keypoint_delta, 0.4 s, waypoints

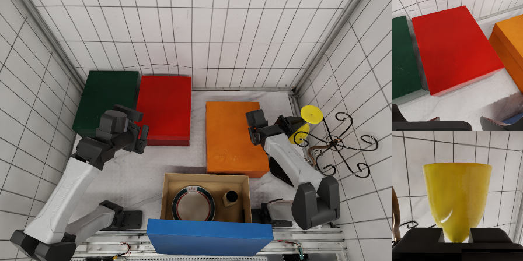R 401 661 389, 95 8 29, -29 2 96, 6. L -209 735 335, 25 74 63, 93 0 -36, 66. Camera 959, 1 89 46, 100 -1 0

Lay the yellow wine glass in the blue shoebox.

R513493520501493488508493477 L500500500496500502504500498
